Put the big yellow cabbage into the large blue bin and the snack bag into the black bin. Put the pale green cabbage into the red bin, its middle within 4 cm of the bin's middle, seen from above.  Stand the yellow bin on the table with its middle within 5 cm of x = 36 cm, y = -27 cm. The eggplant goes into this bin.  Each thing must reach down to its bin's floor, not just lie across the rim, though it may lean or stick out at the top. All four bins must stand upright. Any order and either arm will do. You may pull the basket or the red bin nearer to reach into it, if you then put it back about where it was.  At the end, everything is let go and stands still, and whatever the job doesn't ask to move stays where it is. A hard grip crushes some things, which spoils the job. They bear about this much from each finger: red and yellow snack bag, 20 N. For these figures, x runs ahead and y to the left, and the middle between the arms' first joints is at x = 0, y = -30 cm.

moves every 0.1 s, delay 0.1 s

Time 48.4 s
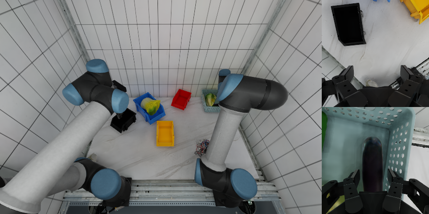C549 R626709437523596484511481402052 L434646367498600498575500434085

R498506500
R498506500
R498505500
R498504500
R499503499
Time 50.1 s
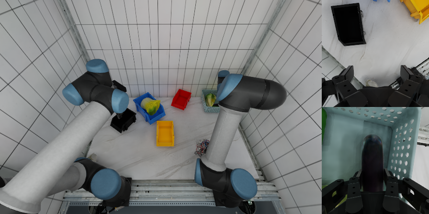C549 R626711437523596484511481402025 L434646367498600498575500434085

R500499501500500500475
R500499501500500500475
R500499501500500500475
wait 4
R506499500
R512498499
R514498499
R518497499
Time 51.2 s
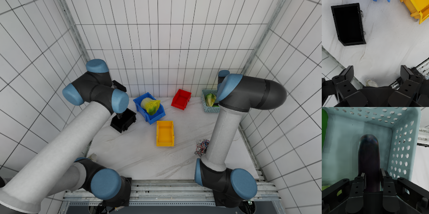C549 R627710437523596484511481402023 L434646367498600498575500434085

R521496499
R519497499
R500500500
hold
R492502500
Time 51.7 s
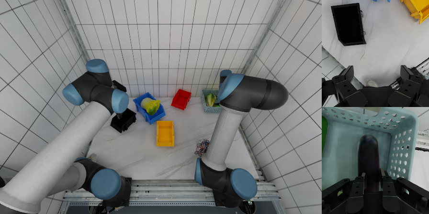C549 R629710437523596484511481402022 L434646367498600498575500434085

R487503500
R488503500
R490503499
R493503499
R495503498
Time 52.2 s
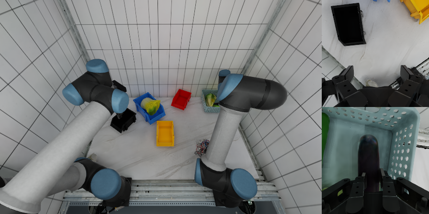C549 R627710438523596484511481402022 L434646367498600498575500434085

R496503498
R497503498
R497503498
R498503498
R499500498
R500497498
R504495497
R508493496
R511488496
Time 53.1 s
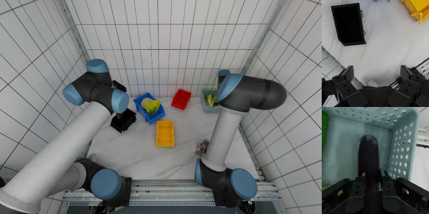C549 R627710437523596484511481403021 L434646367498600498575500434085

R512483497
R512481498
R509477499
R507475500
R505473501
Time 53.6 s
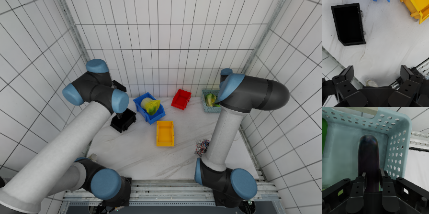C549 R629706436523596483511480403021 L434646367498600498575500434085

R503471502
R503470502
R502470502
R502469502
R502471502
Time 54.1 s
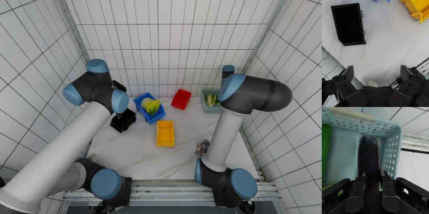C549 R630698436523596483511480403021 L434646367498600498575500434085

R502471502
R502471502
R502471502
R501470502
R501470502
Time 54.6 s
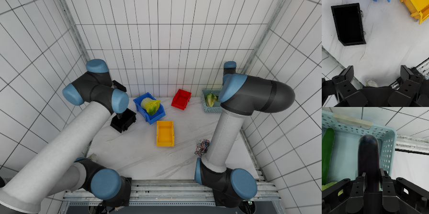C549 R630692436523596483511480403021 L434646367498600498575500434085

R501470502
R501470501
R501471501
R501477501
R501483501
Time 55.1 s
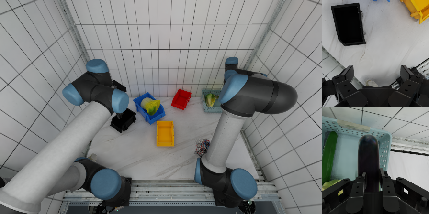C549 R630685436523596483511480403021 L434646367498600498575500434085

R501488502
R501491502
R501494502
R501496501
hold
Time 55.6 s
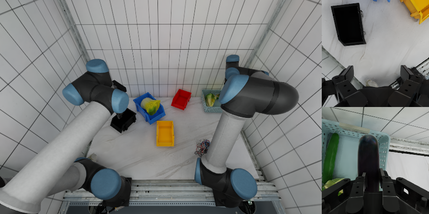C549 R630682437523596483511481403021 L434646367498600498575500434085

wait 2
R500502500
R500502500
R500502500
R500502499
R500502499
R500502499
R500502499
R489502499500497501490
R460500498499490503490
R416498494499479506490
R366496484499467509490
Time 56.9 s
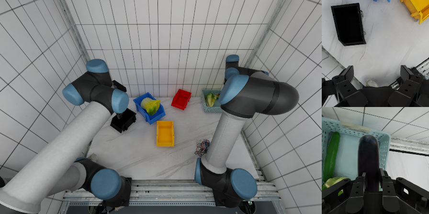C549 R622682436522596485519481404021 L434646367498600498575500434085

R381495485499470508490
R348494469499461511490
R385495473499470508490
R354495452498460511490
R387496459498469508490
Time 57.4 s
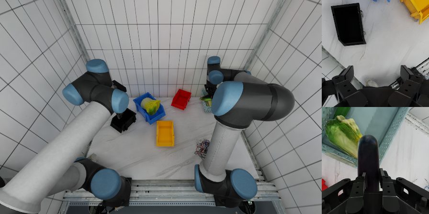C549 R586681431517598490549483415020 L434646367498600498575500434085

R357496434498459511490
R390497445498468509490
R367497419497459511490
R399497434498468509490
R383498410497460511490
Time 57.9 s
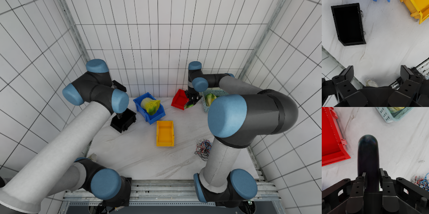C549 R548680413510599493579488440020 L434646367498600498575500434085

R413498428498469508490
R404499408497463509490
R407500397497461510490
R427500415497469508490
R436501416497470508490
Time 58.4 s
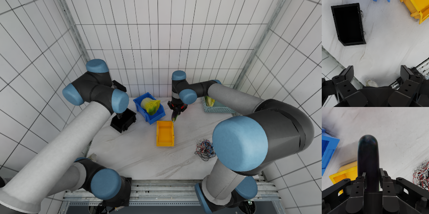C549 R518680385503600492597496476020 L434646367498600498575500434085

R453501433498477506490
R468500452499484504490
R480500469499490503490
R489499483500494501490
R494499491500497501490
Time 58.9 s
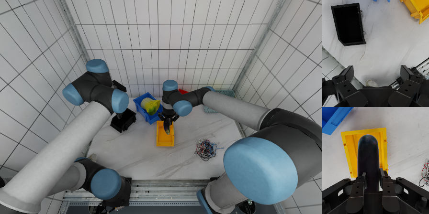C549 R508681372500600491600499492020 L434646367498600498575500434085

R497499496
R498498497
R499498498
R499499499
hold
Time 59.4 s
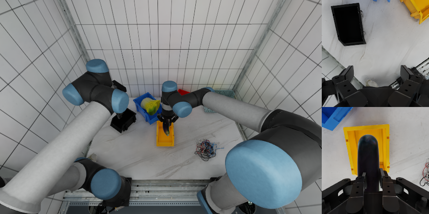C549 R507681371499600491600500493020 L434646367498600498575500434085

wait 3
R500506501
R500512501
R500518501
R500523501
R500525500
R500526500
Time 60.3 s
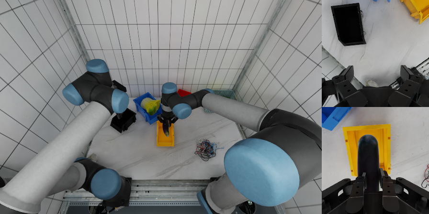C549 R507685371499600491600500494020 L434646367498600498575500434085

R500527500
R500526500
R500527500
R500527500
R500527500
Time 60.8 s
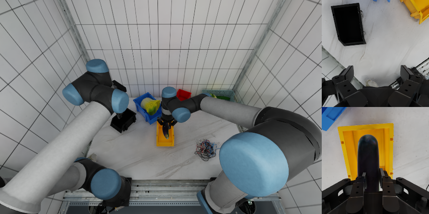C549 R507693371499600491600500493020 L434646367498600498575500434085

R500527500
R500527500
R500527500
R500527500
R500526500
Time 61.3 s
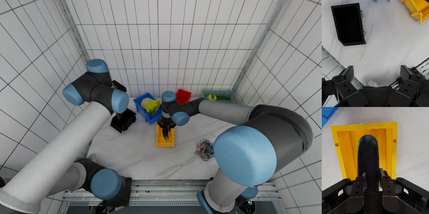C549 R507699371499600491600500493020 L434646367498600498575500434085

R500521500
R500515500500500500529
R500510500499500500529
R500506500499500499529
R500504499499500499529
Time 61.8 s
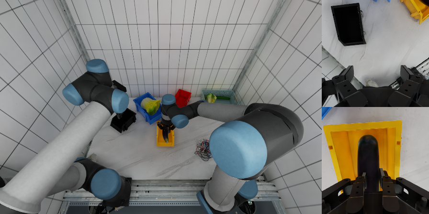C549 R507704371499600491600500493028 L434646367498600498575500434085

R500503500500500499522
R500501500500500500507
hold
hold
hold
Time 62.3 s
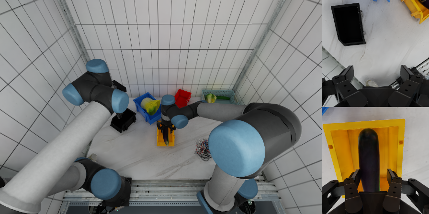C549 R507705371500600491600500494050 L434646367498600498575500434085

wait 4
R501494501500500500522
R501488501500500500522
R501482502500500500522
R500478503500500500522
R500475503500500500508
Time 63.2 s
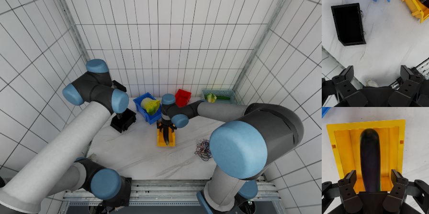C549 R507702371500600490600500494072 L434646367498600498575500434085

R500474503
R500473503
R500473503
R499479503
R499485503
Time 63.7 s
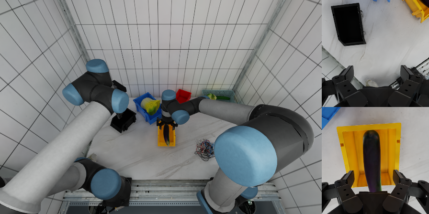C549 R507695372500600490600500494072 L434646367498600498575500434085

R499490502
R499494502
R500496501
R500497501
hold
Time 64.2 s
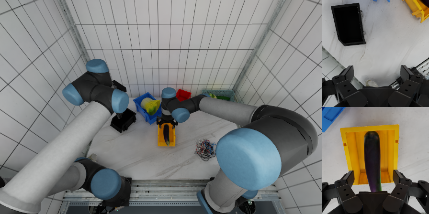C549 R507693372500600490600500494072 L434646367498600498575500434085

hold
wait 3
R503501506
R513502524502501502500
R530502551504501504500
R553502581507502506500
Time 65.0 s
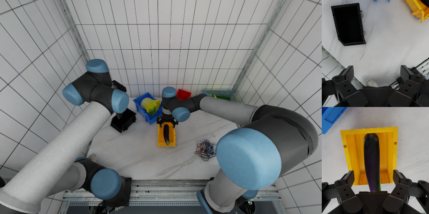C549 R510692378498600492600501493072 L434646367498600498575500434085

R581502608511502508500
R571502591509502506500
R595502602512502506500
R574502574509501504500
R600502585511501504500
